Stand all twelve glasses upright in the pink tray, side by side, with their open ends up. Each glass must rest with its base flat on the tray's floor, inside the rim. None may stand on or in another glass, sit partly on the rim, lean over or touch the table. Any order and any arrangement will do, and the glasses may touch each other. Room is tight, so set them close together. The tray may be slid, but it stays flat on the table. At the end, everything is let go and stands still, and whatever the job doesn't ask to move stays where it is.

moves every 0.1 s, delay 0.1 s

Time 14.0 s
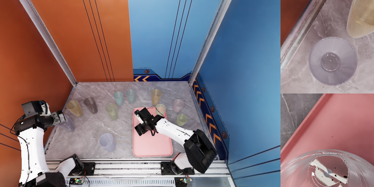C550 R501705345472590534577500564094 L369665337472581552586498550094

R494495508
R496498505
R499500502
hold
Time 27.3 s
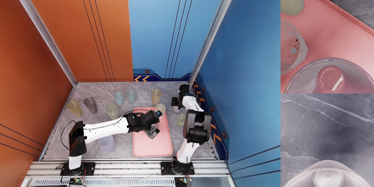C550 R573702391508590544599499484076 L518683337543583535563500422093

R486434476496485502490 L449441526499491499500
R474421464501474502490 L423469535496487504500
R464418448504466502490 L413484538495485505500
R455437427503459502490 L413496536493486506500
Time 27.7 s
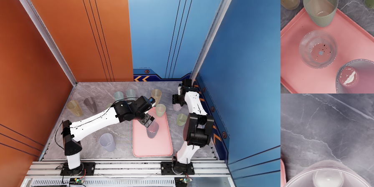C550 R569686385501591542600500499076 L504666348541581541572498431093

R449456417500455502490 L418503535492487507500
R446478411498456503490 L425504540492488506500
R446493407494459503490 L428504542492488505500
R449498411495466503490 L432503545492490504500
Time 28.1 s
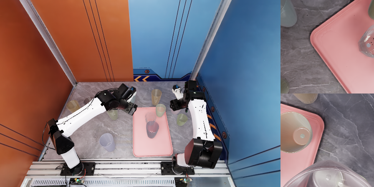C550 R556670364484589543592498538076 L478665364528585545585499447093

R452496418497472503490 L437501547492491503500
R460495435499480503490 L446500553494493502500
R468496449500486503490 L453504555494495502500
R481500468499493503490 L464507544494498501500
